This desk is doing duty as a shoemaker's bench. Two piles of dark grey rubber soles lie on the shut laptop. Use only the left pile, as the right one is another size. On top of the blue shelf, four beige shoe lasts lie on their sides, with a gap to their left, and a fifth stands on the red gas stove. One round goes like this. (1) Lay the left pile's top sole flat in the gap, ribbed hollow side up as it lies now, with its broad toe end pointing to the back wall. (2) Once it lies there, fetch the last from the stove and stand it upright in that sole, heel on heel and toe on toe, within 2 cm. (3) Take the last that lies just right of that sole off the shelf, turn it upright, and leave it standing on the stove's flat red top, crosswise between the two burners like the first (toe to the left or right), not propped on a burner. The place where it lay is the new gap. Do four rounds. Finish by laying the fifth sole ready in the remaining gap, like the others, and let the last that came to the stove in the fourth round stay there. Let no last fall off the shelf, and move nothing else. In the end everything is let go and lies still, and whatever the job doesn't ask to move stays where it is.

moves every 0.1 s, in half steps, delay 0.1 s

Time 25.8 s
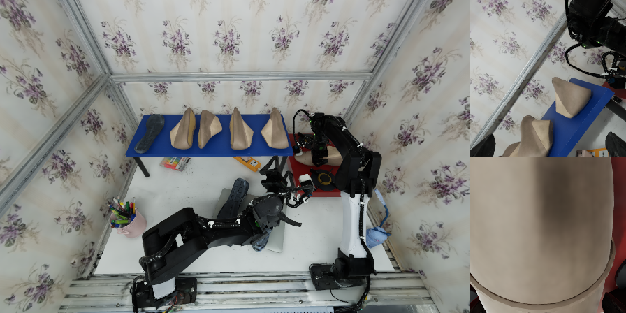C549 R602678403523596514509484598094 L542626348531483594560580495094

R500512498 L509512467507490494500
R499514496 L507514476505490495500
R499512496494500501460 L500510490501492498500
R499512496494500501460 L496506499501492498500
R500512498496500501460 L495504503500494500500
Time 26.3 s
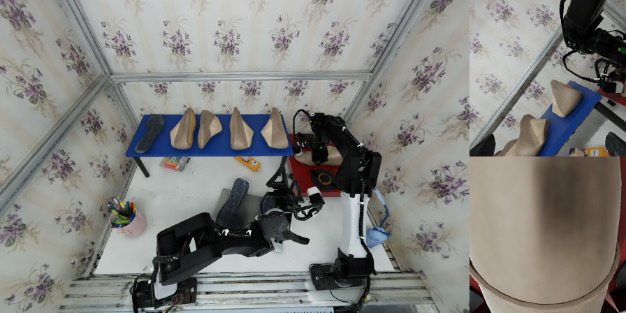C549 R602678403523596513509484598076 L545627342528479594563578498094

R500512502498500500460 L495506505
R499512502498500500460 L497508507
R500510502498500500460 L497508505
R500510500 L499508504
R500510500 L501506504
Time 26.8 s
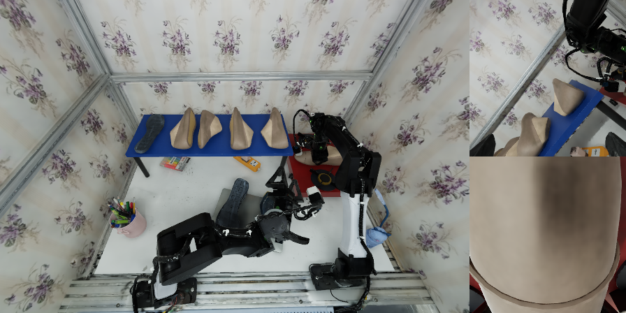C549 R602678403523597513509485598076 L544627343527479594563578499094

R500510500 L501504504
R500510500
R500510500
R500510500
R500510500
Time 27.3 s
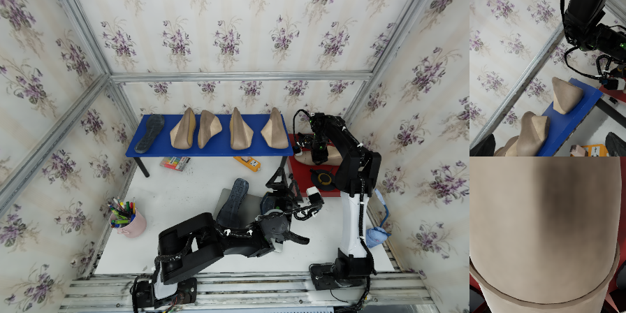C549 R602678403523597513509485598076 L544628343527480594562578499094

R500510500
R500510500
R500510500
R500510500
R500510500
R500510500
R499484496
R500460492
R500424482502500500490
R502388471506500499490
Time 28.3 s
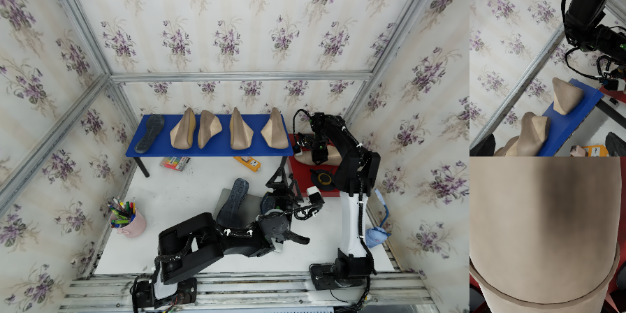C549 R602678403522597511509486599076 L544627343527480594562578499094

R502354465517508504490
R506324462528518508490
R505320470541540519490
R505316478552560531490
R488326484555574541490
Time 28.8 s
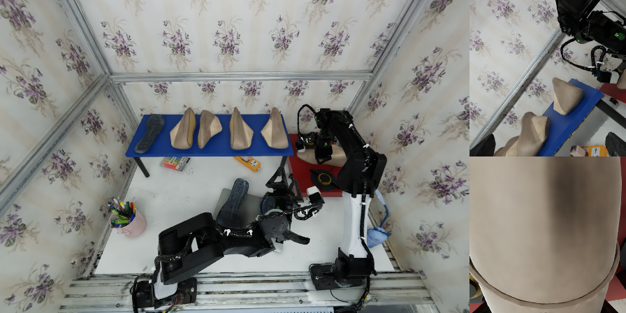C549 R602668398515598511520486597076 L544627343527480594562578499094

R467346483550580548490
R441360485544580556490
R421364485543580560490
R406356485540580565490
R395346481536580568490
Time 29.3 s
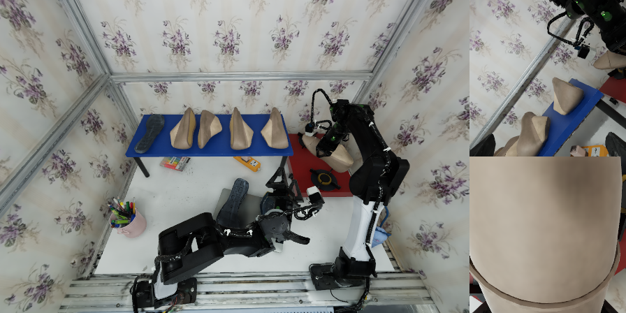C549 R598655395496597522567486573076 L544627343527480594562578499094

R385338475533578572490
R382338468528576576490
R384342459520574579490
R385342457515570581490
R393346455510564580490
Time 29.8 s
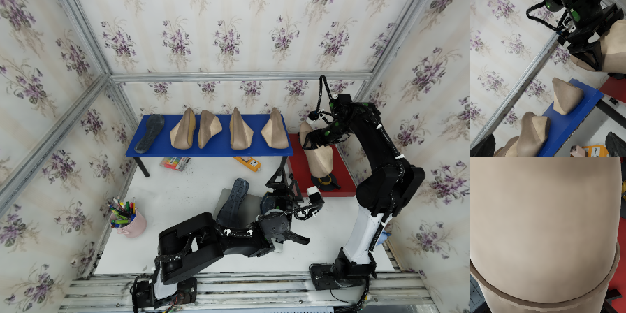C549 R579641388472590533594519528076 L544627343527480594562578499094

R401350453507556576490
R411356451506548570490
R419362451507540566490
R430368455509532557490
R437374457510526553490
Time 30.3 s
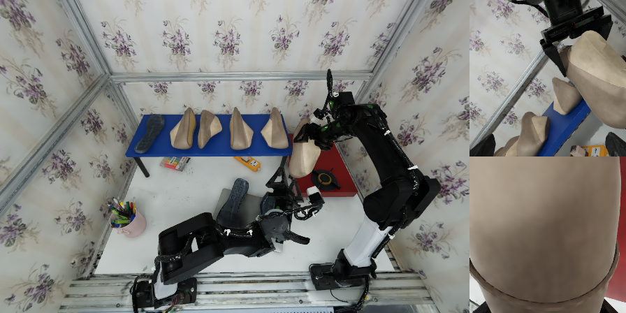C549 R566632380454582535586551494076 L544628343527480594562578499094

R446380463514518544490
R453386466517514539490
R463394472521508530490
R470398476526502523490
R475402479529498518490
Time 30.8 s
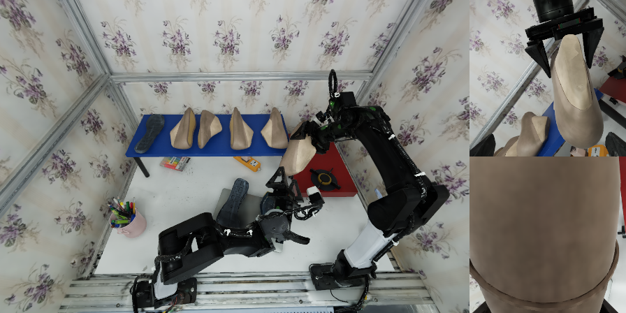C549 R561629377448578535577561480076 L544628343527480594562578499094

R477404481530496516490
R477404481530496516490
R477404481530496516490
R479408480530496514490
R486424483525496511490
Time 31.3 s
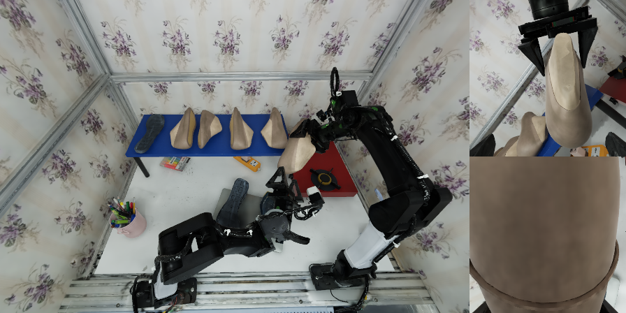C549 R559623377444574539574565483076 L544628343527480594562578499094

R493448489518498506490
R500474498509500502490
R503494505
R504500507
R504500507
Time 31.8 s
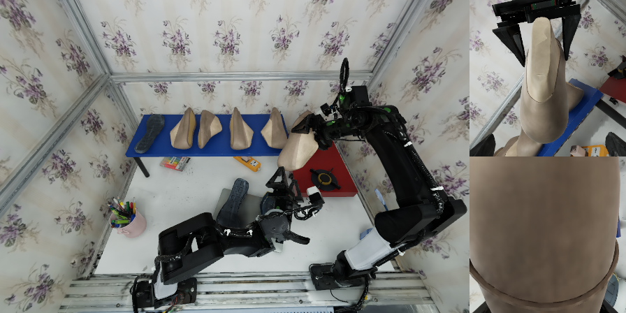C549 R558616374441569543572569489076 L544628343527480594562578499094

R503500505
R503504505
R503508505
R503508505
R503508503
R503508503
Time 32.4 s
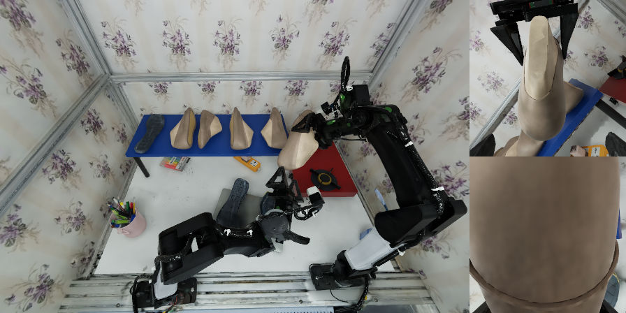C549 R558615375441568544572569490076 L544628343527480594562578499094

R502508501
R502506501
R502504501
R502504500
hold
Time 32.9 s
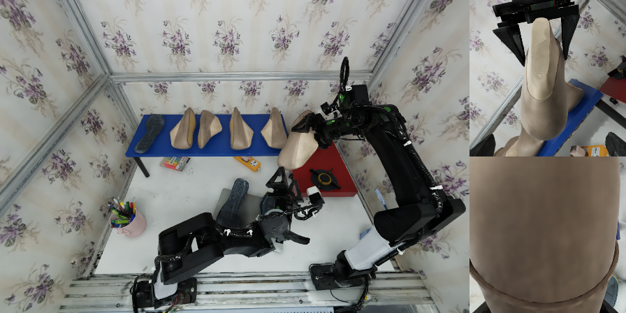C549 R558616375442569544572568489076 L544628343527480594562578499094

hold
hold
L503490520501500498500
L507480539
L512474563
L514478579500500498500
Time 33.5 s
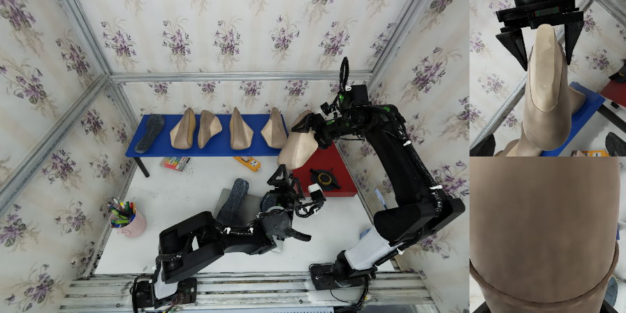C549 R558616375442569544572568489076 L546624347526478594564577500094

L517490574
L519502563
L519508547497504505500
L515508538497502505500
L508506525
